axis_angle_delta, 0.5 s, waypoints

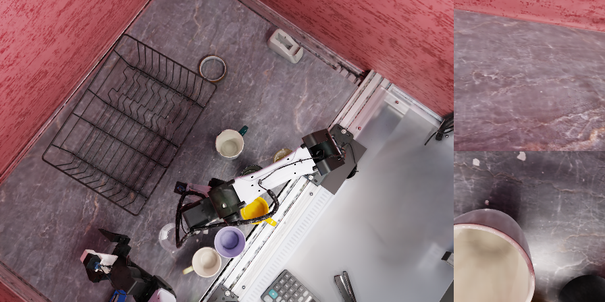R 195 14 139, 18 -1 -98, 34 -94 7, 40. L 385 326 100, 95 9 -31, 12 -99 11, 94. Camera 138 38 1352, 9 -12 -99, -80 -60 0

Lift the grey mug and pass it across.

right position: 0.7 0.1 -5.3; rotation: -0.19 -0.95 0.26 0.3; gripper: 3.9
left position: -0.7 -2.8 1.2; rotation: -0.87 0.05 -0.50 13.9
